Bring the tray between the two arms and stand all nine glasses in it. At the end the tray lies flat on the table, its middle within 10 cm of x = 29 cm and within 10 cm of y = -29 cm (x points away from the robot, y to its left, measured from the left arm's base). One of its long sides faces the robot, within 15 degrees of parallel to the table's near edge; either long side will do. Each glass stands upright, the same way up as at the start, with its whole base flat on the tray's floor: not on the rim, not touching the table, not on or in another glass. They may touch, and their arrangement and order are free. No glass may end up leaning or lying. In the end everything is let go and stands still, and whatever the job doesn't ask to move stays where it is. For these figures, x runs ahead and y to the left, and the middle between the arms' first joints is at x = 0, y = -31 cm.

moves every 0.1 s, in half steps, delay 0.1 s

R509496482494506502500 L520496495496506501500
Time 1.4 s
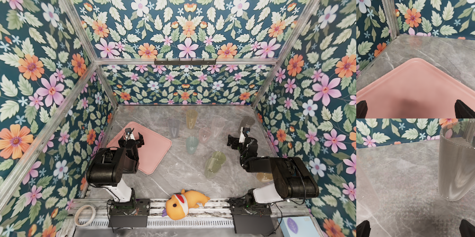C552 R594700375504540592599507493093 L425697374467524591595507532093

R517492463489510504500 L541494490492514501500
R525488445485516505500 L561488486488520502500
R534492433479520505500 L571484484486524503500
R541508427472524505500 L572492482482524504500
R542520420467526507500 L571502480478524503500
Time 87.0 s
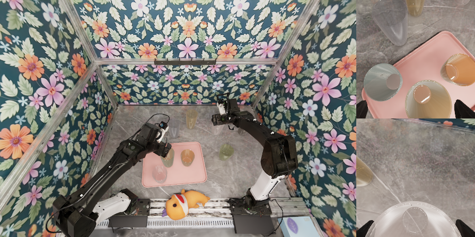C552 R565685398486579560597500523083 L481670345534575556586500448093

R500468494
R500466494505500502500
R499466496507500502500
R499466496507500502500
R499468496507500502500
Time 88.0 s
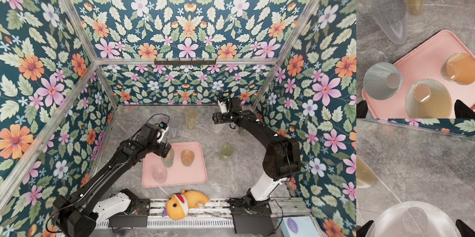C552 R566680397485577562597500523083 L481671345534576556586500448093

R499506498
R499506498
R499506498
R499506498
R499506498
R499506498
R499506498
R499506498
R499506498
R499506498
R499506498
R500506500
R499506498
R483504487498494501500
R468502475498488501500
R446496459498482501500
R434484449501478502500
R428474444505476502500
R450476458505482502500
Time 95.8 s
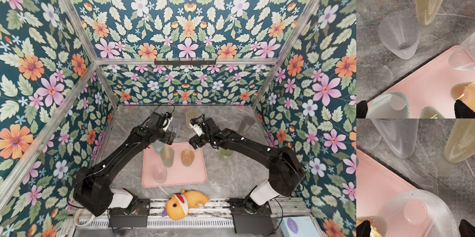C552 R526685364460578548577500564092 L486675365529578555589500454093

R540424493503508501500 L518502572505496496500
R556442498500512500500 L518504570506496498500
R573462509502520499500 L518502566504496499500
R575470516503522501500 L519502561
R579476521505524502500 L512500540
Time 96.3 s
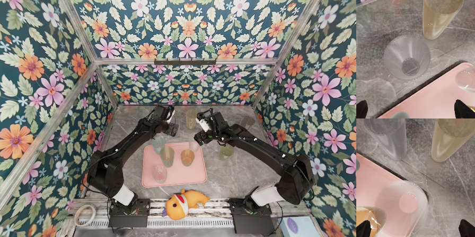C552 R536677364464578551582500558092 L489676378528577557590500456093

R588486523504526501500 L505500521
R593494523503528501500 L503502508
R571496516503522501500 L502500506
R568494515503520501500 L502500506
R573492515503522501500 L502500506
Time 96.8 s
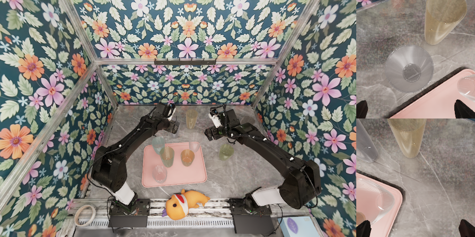C552 R551676369473578556590500544092 L489676380528577557590500456093

R585492520503526501500 L502500506
R571492516504522501500 L501502504
R568492515504520501500
R571492516504520501500
R583490520504524501500
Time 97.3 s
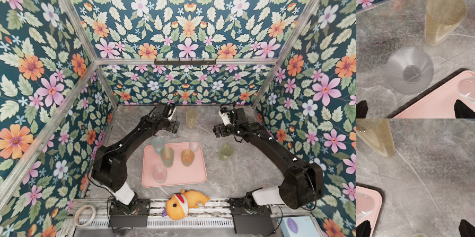C552 R566677374481579559596501530092 L490676381528576558590500457093

R569490517504520501500
R565492518504518501500
R568492521504520501500
R581494527504524501500
R565494524504520499500
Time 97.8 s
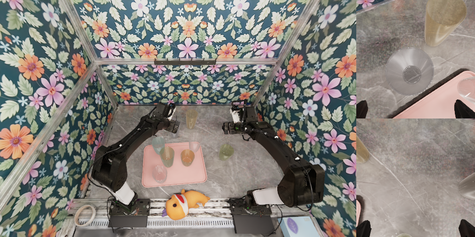C552 R582677377491579561599501514092 L490676381528576558590500457093

R563492529506518500500
R569484534508520499500
R582478542510524499500
R568476538510520499500
R561476536512518498500
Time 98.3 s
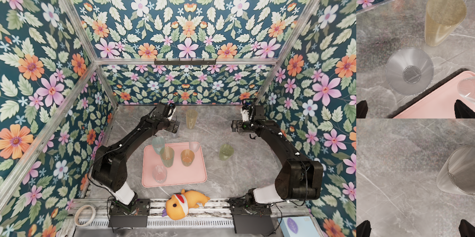C552 R596680381500580560600501499092 L490676381528576558590500457093

R558478533510518499500
R548478530509516497500
R548476530509516497500
R543476527509514497500
R547478526510516499500
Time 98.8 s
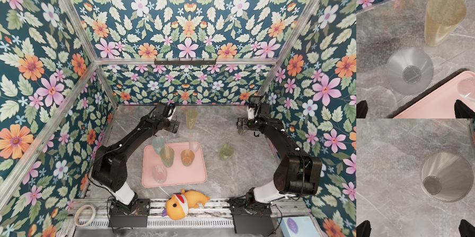C552 R604680384504580560600501492092 L490676381528576558590500457093

R542478524510514499500
R535480522509512497500
R529478522509510497500
R531476523509512497500
R532478521509512497500
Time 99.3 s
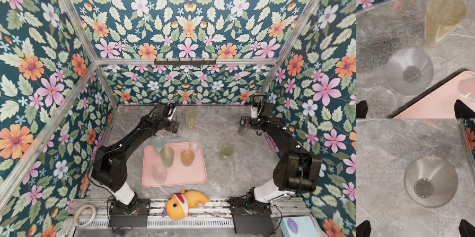C552 R609680385507580560599501487092 L490676381528576558590500457093

R532478521509512497500
R532478519509512497500
R527478518509510497500
R521476518509510497500
R516476516509508497500
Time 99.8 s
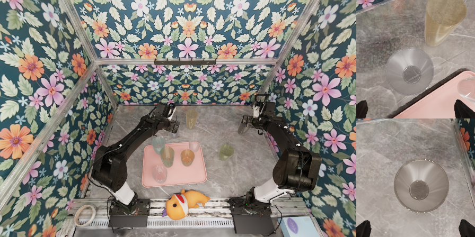C552 R612680386508580560599502484092 L490676381528576558590500457093

R516476516509508497500
R515478514508506497500
R515478514507506496500
R513482513507506496500
R509490508506504498500
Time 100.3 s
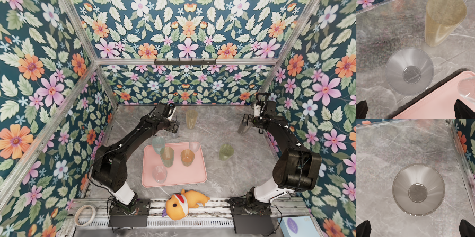C552 R613678388510578562598501482092 L490676381528576558590500457093

R505496502
hold
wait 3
L503514509
L505530520500498500500
L507544527
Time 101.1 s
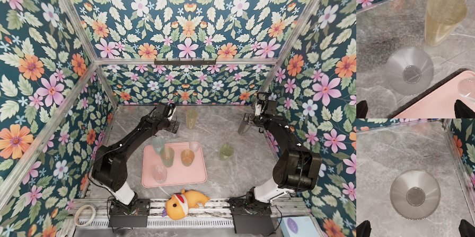C552 R614677388511577563598501481092 L490678382528577558590500457093

L510550528
L514544533
L517538538507500496500
L521528543509500495500
L523522547507500496500
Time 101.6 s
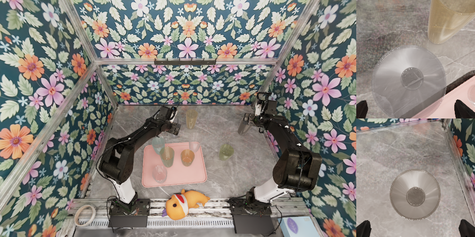C552 R614677388511577563598501481092 L492690387527578556590500457093

L523512549507500496500
L525502555507500496500
L522480545511500494500
L516470535511500494500
L509468520511500496500
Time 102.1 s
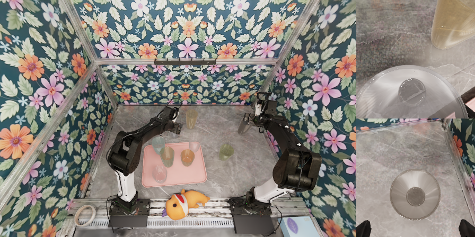C552 R614677388511577563598501481092 L494697392526579555590500457093

L508470518509500497500
L508472516508500497495
L508474516507500496495
L506476513507500496491
L504488507504500499491
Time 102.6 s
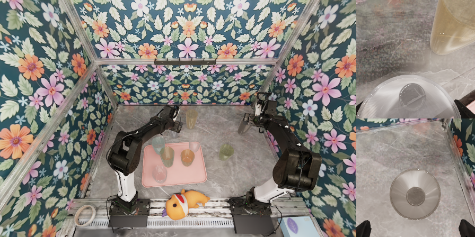C552 R614677388511577562598501481092 L495694394528577558590500457086

L501494502502500499491
L501496502500500500491
L501496502500500500495
L501496502500500500495
L500482500500500500495
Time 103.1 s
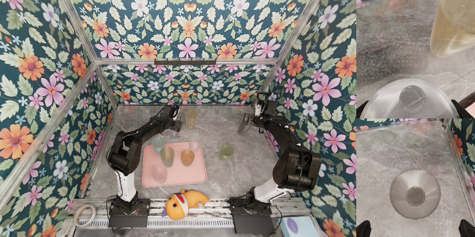C552 R614678388511577562598501481092 L495693395528576558590500457082

L499468498500500500506
L499452496
L499440496
L497438492
L497438491
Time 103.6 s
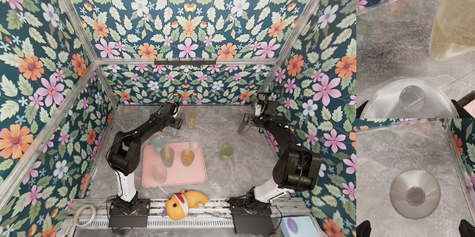C552 R614678388511577562598501481092 L496686396528576558590500457082

L495454487
L495468487
L495476487
L496476489
L497472492
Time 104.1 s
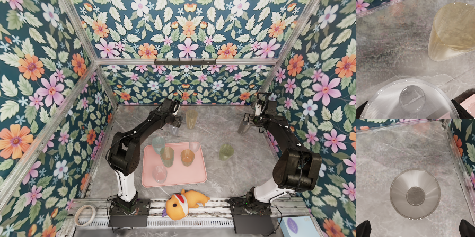C552 R614677388511577562598501481092 L495684395527578557590500457082

L497472492
L498472494
L499480496
L499492498
hold
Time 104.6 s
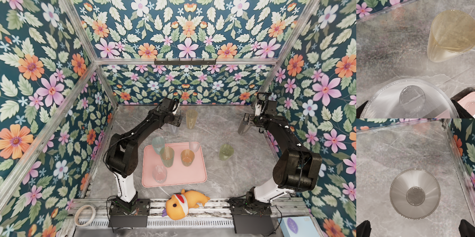C552 R614677388511577562598501481092 L495680394528576559590500457082

L500508500
L500506500
L500506500
L500506500
L500506500
L500506500
L500506500
L500506500
L500506500
L500506500
L500506500
L500506500
L500506500
L500506500
L500504500
R501518508 L504502482498502501500
R501536516 L509500463498506501500
R503550522 L512496443498510501500
R504560530 L515478432502512499500
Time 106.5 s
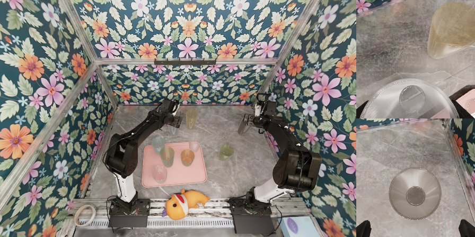C552 R614680388511577563598501481092 L494684391527579556590500457082

R507564538 L522462427505514496500
R507562544 L523460426507514496500
R507550551 L520468428503514497500
R508542554 L520478428501514497500
R509532556 L520482428502514499500
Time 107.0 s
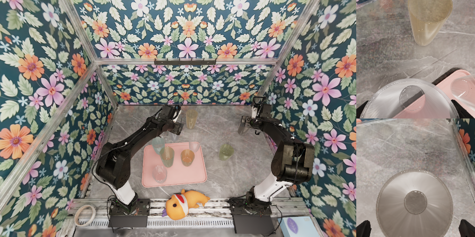C552 R615691394511579561598501481092 L497679378532577555587500450082

R510520560 L518486424500514500500
R507502552506500498500 L515500427500514500500
R505496539506500498500 L511514435500512500500
R502496525 L507534453500508500500
R501500521 L508544474501506497500
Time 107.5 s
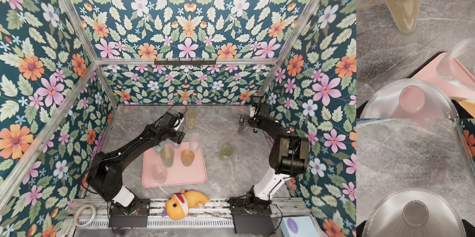C552 R616693399511578561598501481092 L499682364535579550582500443082

R500500519503500497495 L510538492505502496500
R500500519503500497495 L511530502509502495500
R503500516501500497491 L515522507508502493500
R504500511502502499491 L515524507508502493500
R502500506500500500491 L515514506507502496500
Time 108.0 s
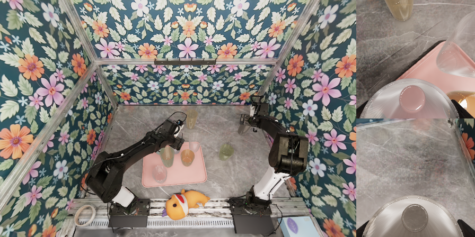C552 R617693401512578562598501481083 L499691363536578551582500443082

R500502500500500500491 L512510504
R500484500500500500495 L512502504
R500468500500500500495 L511502502
R500456500500500500495 L511504501
R499452498500500500506 L508504499
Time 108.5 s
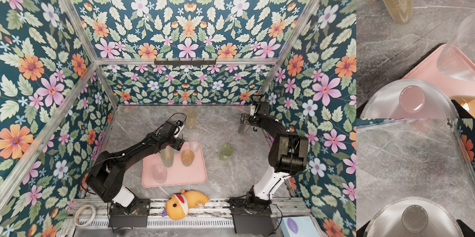C552 R617691402512577562598501481082 L500691363537577552582500442082

R500458494 L506504498
R499464490 L504504499
R498466488
R496466489
R497464491
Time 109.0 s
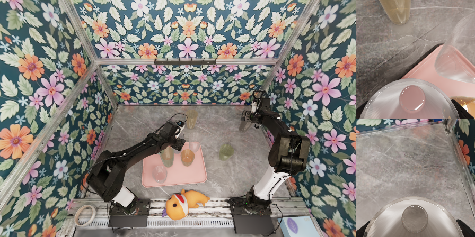C552 R617687402512578561598500481082 L501692363538577552581500442082

R497460492
R498458494
R499462492
R499468492
R497474491
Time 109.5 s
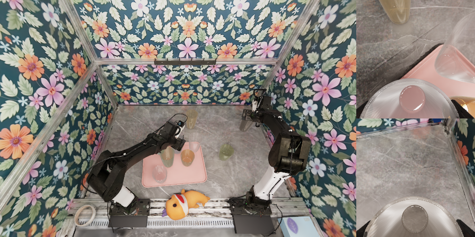C552 R617685402512579561598500481082 L501692363538577552581500442082

R497472492
R498470494
R498470494
R498470494
R499474496
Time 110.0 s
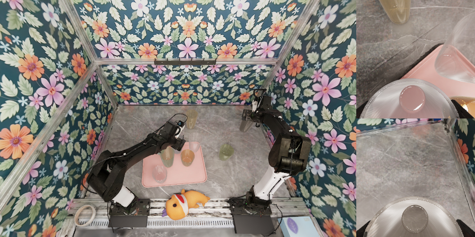C552 R617683401512579560598500481082 L501692363538577552581500442082

R500484500
hold
R500506500
R498506501
R498508501
R500506500
R500506500
R500506500
R498506501
R500506500
R500506500
R500506500
R498506501
R500506500
R500506500
R500506500
R500506500
R497484499 L498500501500500500514
